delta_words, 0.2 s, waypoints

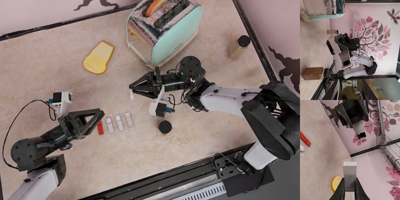R -42 590 174, -99 7 -15, -12 -92 37, 16. L -142 546 83, 86 -4 51, -2 -100 -4, 33. Camera 750, 1 97 22, 100 -1 0

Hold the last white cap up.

R left 13 down 20 near 2 tipnear 26 cw 7 tipright 12 close 16 L left 5 near 36 tipnear 3 cw 6 open 1
